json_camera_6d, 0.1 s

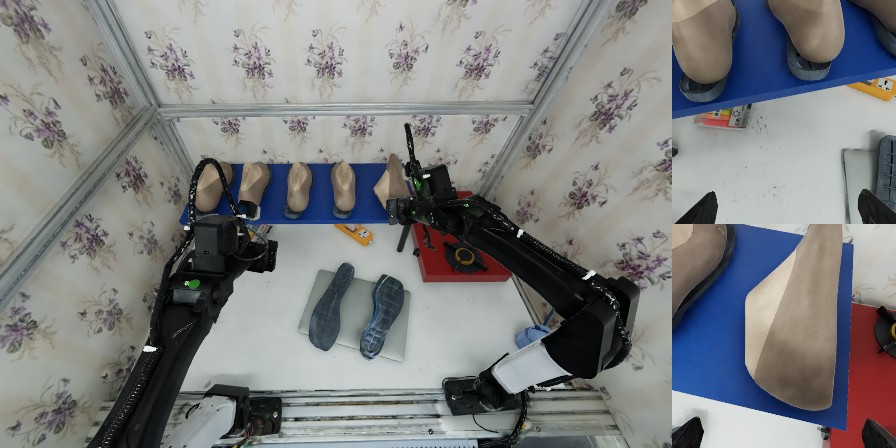R 189 -51 733, -14 -17 98, 98 -19 10, 94. L -186 44 643, 12 -24 96, 98 16 -9, 84. Camera 789, 1 -65 -76
{"right": {"position": [0.189, -0.051, 0.733], "rotation": [-0.171, -0.967, -0.189, 0.976, -0.193, 0.103], "gripper": 0.094}, "left": {"position": [-0.186, 0.044, 0.643], "rotation": [0.134, -0.957, -0.257, 0.983, 0.161, -0.086], "gripper": 0.084}}

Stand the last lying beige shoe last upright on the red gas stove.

{"right": {"position": [0.184, -0.068, 0.726], "rotation": [-0.288, -0.893, -0.347, 0.957, -0.284, -0.064], "gripper": 0.094}, "left": {"position": [-0.184, 0.070, 0.637], "rotation": [0.165, -0.955, -0.247, 0.963, 0.211, -0.171], "gripper": 0.084}}
